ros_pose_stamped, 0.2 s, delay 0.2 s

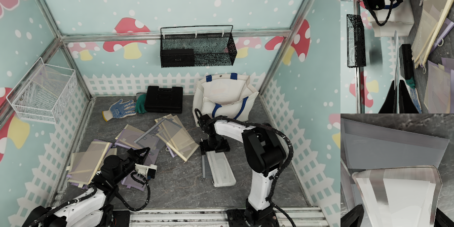R 301 -196 25, -1 -18 -98, 4 -98 18, 91. L 251 134 152, 73 -66 -15, -12 10 -99, 1. Camera -150 27 886, 64 0 -77, -1 -100 -1
right_pose: {position: {x: 0.3007, y: -0.1961, z: 0.0251}, orientation: {x: 0.995, y: 0.021, z: -0.009, w: 0.093}}
right_gripper: {position: 0.0913}
left_pose: {position: {x: 0.2513, y: 0.1343, z: 0.1518}, orientation: {x: -0.310, y: 0.693, z: -0.595, w: 0.263}}
left_gripper: {position: 0.0014}

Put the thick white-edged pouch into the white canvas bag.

right_pose: {position: {x: 0.3025, y: -0.1977, z: 0.0188}, orientation: {x: 0.995, y: 0.016, z: -0.001, w: 0.096}}
right_gripper: {position: 0.0753}
left_gripper: {position: 0.0000}
